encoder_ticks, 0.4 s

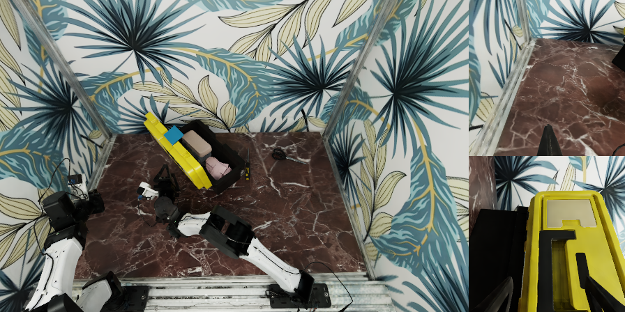R joints 62 148 99 62 59 -109, 409 166 161, 99 4 10, -11 12 99, 75. L joints 27 56 30 -4 16 8, 312 411 181, 86 14 -48, 17 -99 0, 0. Camera -86 -82 925, 60 -1 -80, -1 -100 0
2756,3731,3175,2752,2722,808,75,2358,2687,2394,2006,2229,2135,0

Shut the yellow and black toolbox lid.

2752,3742,3176,2745,2717,799,74,2358,2687,2394,2006,2229,2135,0
